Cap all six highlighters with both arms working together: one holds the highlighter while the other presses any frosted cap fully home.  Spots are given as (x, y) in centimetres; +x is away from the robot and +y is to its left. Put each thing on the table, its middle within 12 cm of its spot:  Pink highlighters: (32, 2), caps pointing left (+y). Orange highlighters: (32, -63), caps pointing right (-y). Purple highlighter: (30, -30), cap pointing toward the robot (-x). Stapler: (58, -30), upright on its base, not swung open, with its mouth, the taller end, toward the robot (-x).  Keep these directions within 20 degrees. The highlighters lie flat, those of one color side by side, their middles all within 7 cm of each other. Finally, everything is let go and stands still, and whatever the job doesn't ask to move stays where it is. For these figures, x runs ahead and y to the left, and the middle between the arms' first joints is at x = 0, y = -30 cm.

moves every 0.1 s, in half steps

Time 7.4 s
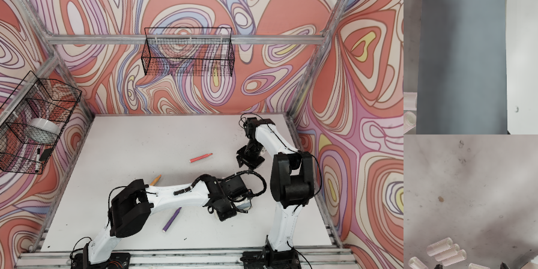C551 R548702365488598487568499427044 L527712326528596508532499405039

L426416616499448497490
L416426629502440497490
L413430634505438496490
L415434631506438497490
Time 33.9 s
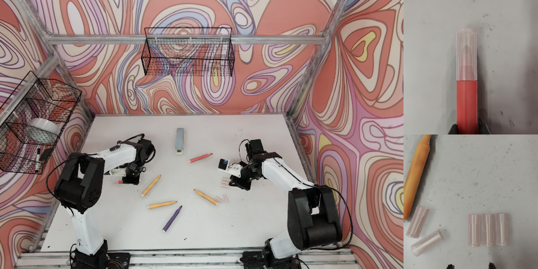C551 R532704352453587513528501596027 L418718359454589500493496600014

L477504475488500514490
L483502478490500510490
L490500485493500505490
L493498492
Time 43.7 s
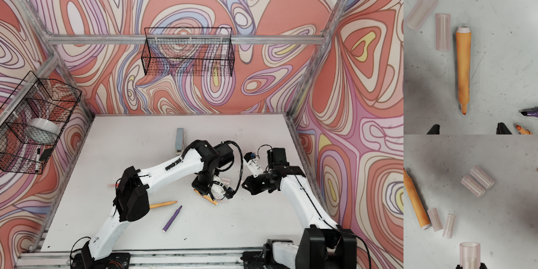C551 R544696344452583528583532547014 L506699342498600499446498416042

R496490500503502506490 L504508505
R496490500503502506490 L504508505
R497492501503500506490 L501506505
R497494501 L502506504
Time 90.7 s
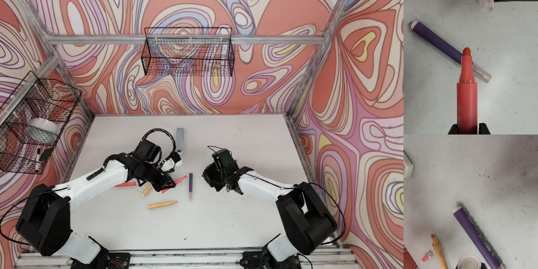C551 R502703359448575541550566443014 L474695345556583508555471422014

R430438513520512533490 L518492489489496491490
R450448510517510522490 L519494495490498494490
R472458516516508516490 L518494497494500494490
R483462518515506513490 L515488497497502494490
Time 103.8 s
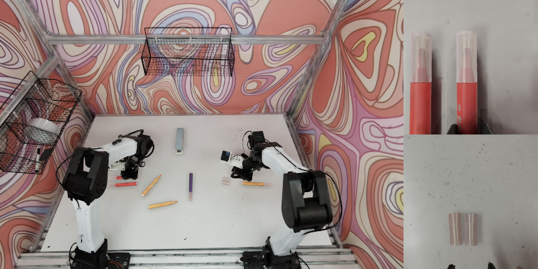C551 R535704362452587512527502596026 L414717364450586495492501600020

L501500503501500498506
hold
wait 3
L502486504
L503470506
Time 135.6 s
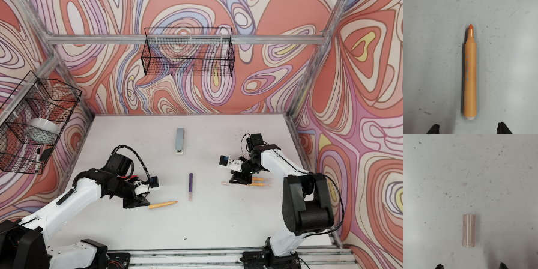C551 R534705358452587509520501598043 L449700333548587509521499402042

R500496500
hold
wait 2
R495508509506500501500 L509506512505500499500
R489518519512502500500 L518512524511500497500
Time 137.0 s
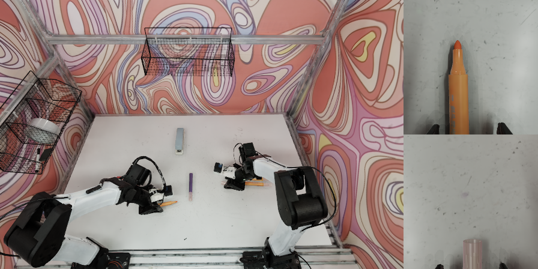C551 R529717358452587512521499598043 L460717332548587506518497402042

R499518502 L507512516504494500500
R500518500 L505508515
R498518499 L502506513
R499518497494500499500 L500506512
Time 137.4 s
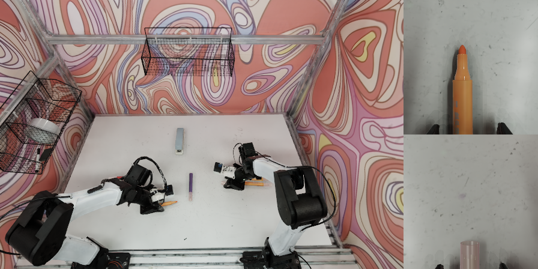C551 R528718358452587511522499598043 L461717333549587508519498402042

R499516497 L499508509
R500508500 L499508509
L500506507
L500504504
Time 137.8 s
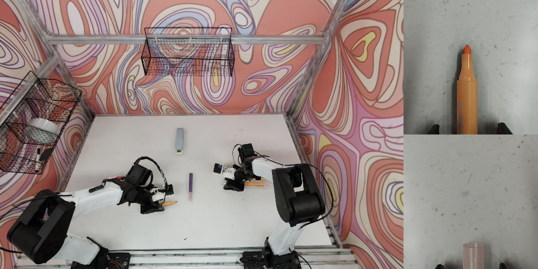C551 R529719357452587510522501598043 L461718334548587509520499402042

hold
hold
hold
hold
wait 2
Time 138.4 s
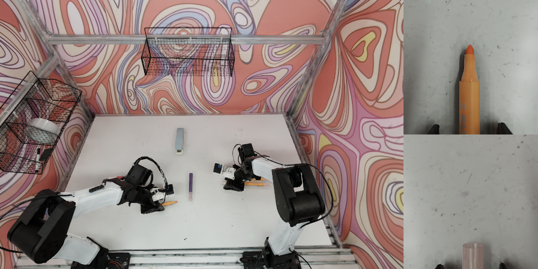C551 R528719357452587510522501598043 L461718334548587509520500402042

hold
hold
hold
hold
R500498500500500500460 L500500500498502499460
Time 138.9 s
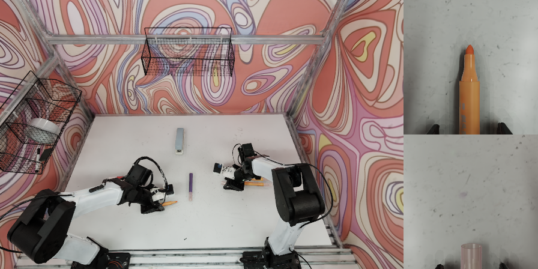C551 R528719358452587510522501598032 L461718334548587509520499402031

R500498500500500500460 L500500500498502499460
R501500498500500500480 L500498500500502500479
R501500498500500500487 L500498500500500500486
R501500498500500500487 L500498500498500499486
R501500498500500500487 L500498500500500500486
R501484498 L500484500
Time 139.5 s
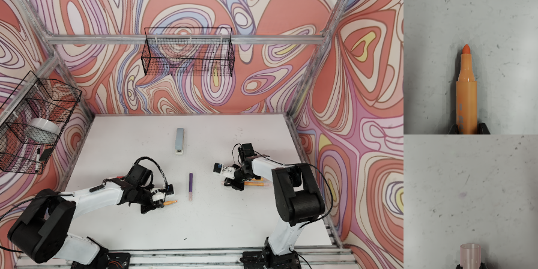C551 R528719358452587510522501598014 L461718334548587509520499402014

R501468498 L501472498
R491434499509498501490 L502438508498502499490
R484404500521496500490 L507406520498504496490
R456396495548486500490 L519388555492514493490
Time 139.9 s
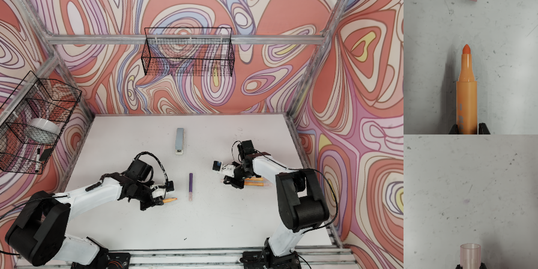C551 R526711358452587514519495598014 L462710336547588507519498402014

R433404491570480499490 L522392573482522494490
R415428488591474495490 L527418578472528496490
R410442496602476492490 L530442564465532496490
R413446519596484493490 L536464526470528496490
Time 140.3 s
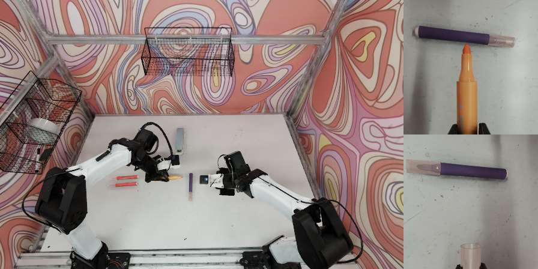C551 R512702350450579535500459591014 L468698355549587496508490401014

R417440540590492497490 L541472501475520495490
R427442550569502501490 L534478478482512494490
R436452546548508505490 L531482479489508496490
R455466538529510505490 L522486483491504495490
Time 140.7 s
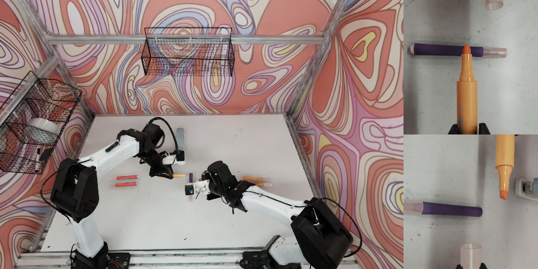C551 R500699351450569552492437577014 L472696355549586487502484401014

R466470535521510508490 L515488490493502496490
R475460534519510511490 L510488494496500495490
R482456531518508513490 L509488496496500495490
R487460527514506512490 L509488496
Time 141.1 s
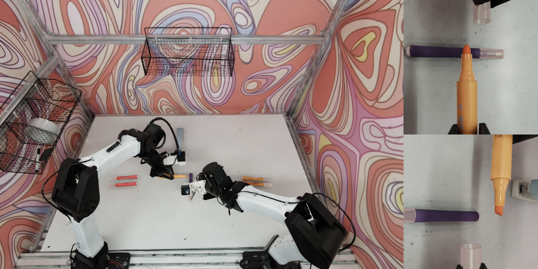C551 R498700353452568555492434575014 L472696355548586485501483402014

R488464525514506512490 L509488496
R487464522512506511490 L506488497
R487466522512504511490 L505492496
R489468519510504510490 L504496498
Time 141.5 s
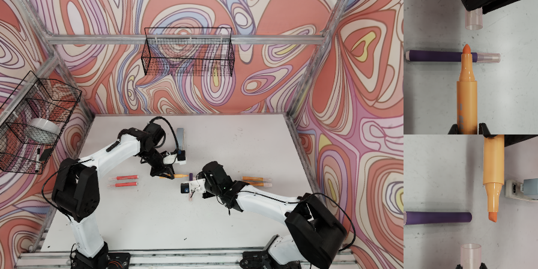C551 R497697354451566557495432573014 L473695354550585484501481402014

R490476513509502508490
R495486509506502506490
R498492503
hold
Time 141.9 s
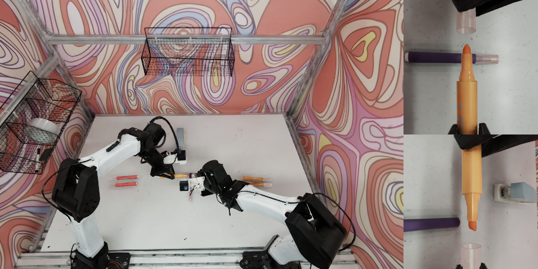C551 R496695356449562560498430571014 L473695354550585484501481402014

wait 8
R499502497
R497502498
R494502499
R492502498
R488502500
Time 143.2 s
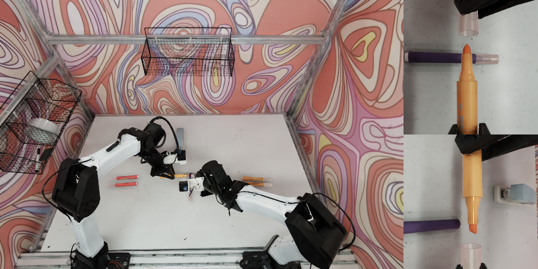C551 R495695355449562560498430571014 L473695354550585484501481402014

R487502502
R491502504
R493502505
R493502505
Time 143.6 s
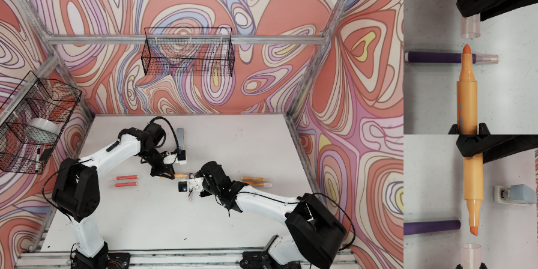C551 R495695355449562560498430571014 L473695354550585484501481402014

R493502505
R493502505
R494502503
R495502501
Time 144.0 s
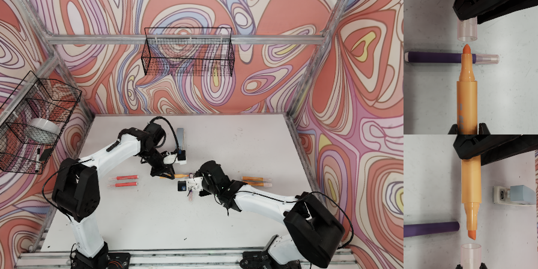C551 R495695356450562560498430571014 L473695354550585484501481402014

hold
hold
hold
hold
R496502500498500499506 L500500500502500501506
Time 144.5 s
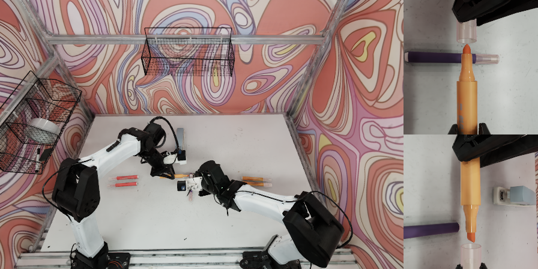C551 R494695356450562560498430571014 L473695354550585484501481402014

R488502500
R479502500
R475502499
R470502499
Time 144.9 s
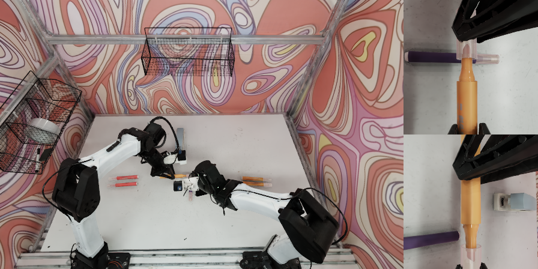C551 R490695356450562560497430571014 L473695354550585484501481402015

R470502499
R457484494501492510500 L520490502504504489500
R445466487503484518500 L540478502506508478500
R430444478505474528500 L561466503507512467500
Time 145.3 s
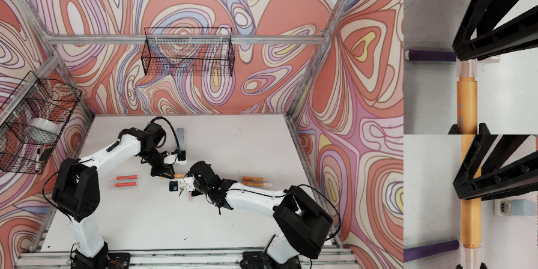C551 R487695356450562560497430571014 L473695354549586485502481402015

R408426467508466537500 L582454502511516458500
R401418463509464540500 L587450502510516455500
R396412460510460543500 L591446502512518451500
R419432472506470534500 L571458502509514461500
R439450481504478525500 L552470502507510472500
R468472491502488513500 L527484502503504483500
R497496498499498502500 L503498499500500496500
R509504501499504497500 L492502498499500502500
R521512503498508492500 L481508496497498505500
R520512502497506494500 L481506496497498505500
R518512501497506494500 L484506495497498505500
R518512501497506494500 L485506494497500505500
R518512501497506494500 L485506494497500505500
R518512501497506494500 L485506494497500505500
R518512501497506494500 L485506494497500505500
R518512501497506494500 L485506494497500505500
R516512500497504494500 L487506495
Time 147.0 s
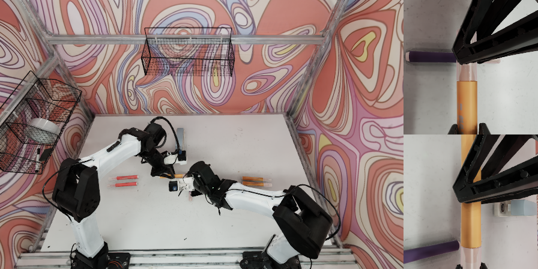C551 R487695356450562560498430571014 L473695354549586485501482402015

R514512499497504494500 L488506497
R514512499499502495500 L488506497
R514510499499502495500 L490506497
R513510498499502495500 L490506497
R512510500499502495500 L490506497
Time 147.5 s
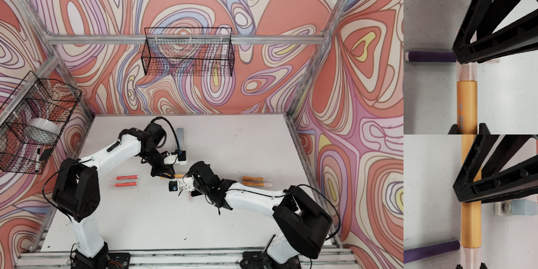C551 R487695356450563560498430571014 L473695354549586484501482402015

R504504498499498497490 L498500499500498500490
R493496496501496503490 L507496500500500496490
R493496496 L507496500500500496516
R493496496 L504496500499500497516
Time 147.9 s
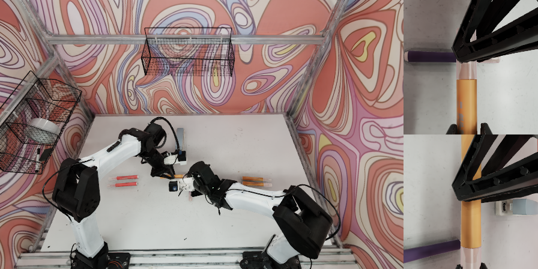C551 R488696356452564560497430572014 L473695354549586484501481402023

R493496496 L504496500499500497512
R485488498502494508490 L512494503503502495500
R480484498504492509490 L517494503504502493500
R478482499503492511490 L519494504504502493500
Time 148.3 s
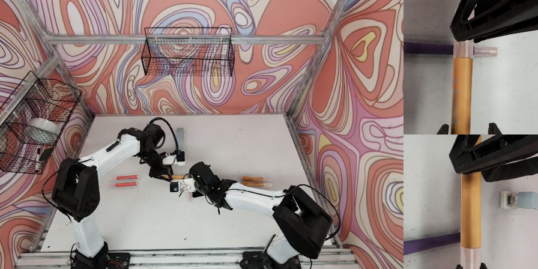C551 R489697355454566560496431572014 L471696353548586483502480402029

R478482499503492511490 L510480506504502493500
R479482500504492509490 L502468508504502493500
R498494492493490508490 L473446510504502493510
R518508485483488506490 L451422513504500493510
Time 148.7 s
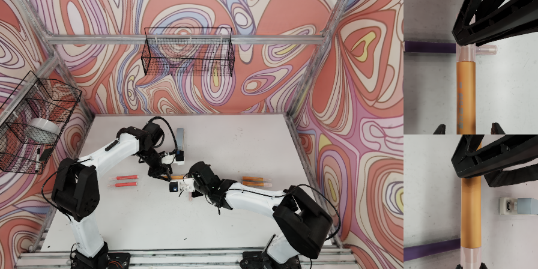C551 R488697355450565558496432573014 L469694354547586483501480402036

R567516493472492505490 L442422513504500493516
R608522498464494502490 L445430503502502492511
R634524499458496501490 L473450491501506494506
R639528495454492503490 L494466487500506493500
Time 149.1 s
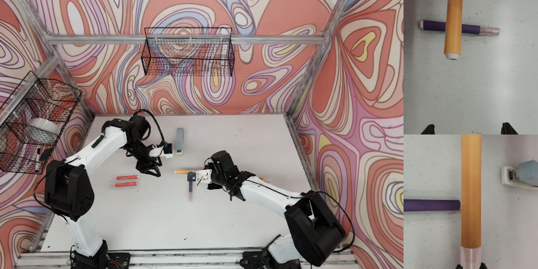C551 R506697361450570551503442582014 L460687356548586484503481402049

R640532486450490503490 L506472490502504492500
R636530484447488504490 L509472496502504492500
R632520488450488503490 L510472499505502491500
R630522492450486503490 L512474500505502491500
